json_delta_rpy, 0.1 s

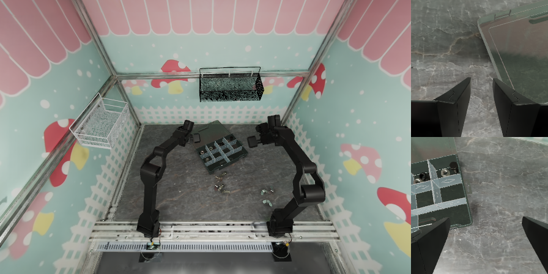R 427 -273 185, 53 14 -84, 25 -97 0, 79. L 511 169 83, 56 8 -82, 15 -99 1, 24. Camera -128 38 895, 64 0 -77, -1 -100 0

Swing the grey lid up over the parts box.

{"right": {"position": {"x": -2.9, "y": -17.1, "z": 1.4}, "rotation": {"roll": 0.0, "pitch": -0.4, "yaw": -0.9}, "grip": 0.93}, "left": {"position": {"x": 11.0, "y": -1.6, "z": -6.4}, "rotation": {"roll": -0.1, "pitch": 0.6, "yaw": 2.7}, "grip": 0.28}}
